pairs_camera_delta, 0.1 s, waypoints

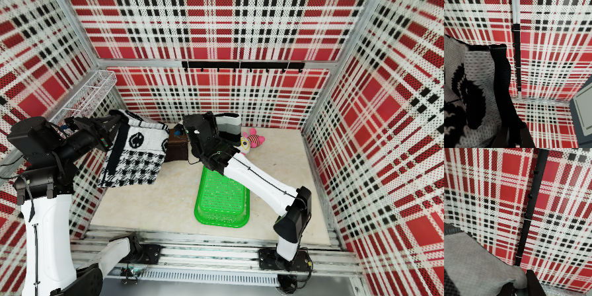R -44 -121 647, 10 -70 71, -16 -72 -68, 9. L -323 -86 535, 44 -63 63, 3 -70 -72, 9. Camera 862, 0 -62 -79

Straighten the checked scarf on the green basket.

R: position x=+28 y=+11 z=+8 rotation rx=-2.9 ry=-1.4 rz=+1.7 grip=-9 | L: position x=+0 y=+0 z=+0 rotation rx=+0.0 ry=-0.9 rz=+0.3 grip=-9
